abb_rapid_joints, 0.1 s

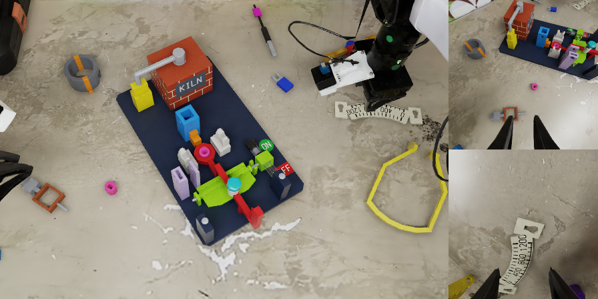R joints 5 134 119 -74 0 -95, 456 -261 57, 1 0 -100, 98 17 1, 54. L joints 14 59 50 -48 37 43, 262 267 185, 55 -48 -68, -65 -76 1, 22. Camera 11 17 709, 46 -3 -89, -3 -100 2
T_ROB_R: MoveAbsJ [4.6,133.7,119.3,-74.2,0.1,-95.1], vmax, fine, tool0;
T_ROB_R: g_MoveTo 54.4;
T_ROB_L: MoveAbsJ [14.2,58.9,50.1,-48.4,37.3,43.0], vmax, fine, tool0;
T_ROB_L: g_MoveTo 22.4;

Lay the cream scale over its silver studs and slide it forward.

T_ROB_R: MoveAbsJ [4.5,135.1,116.3,-69.9,0.1,-95.1], vmax, fine, tool0;
T_ROB_R: g_MoveTo 55.3;
T_ROB_L: g_MoveTo 22.9;
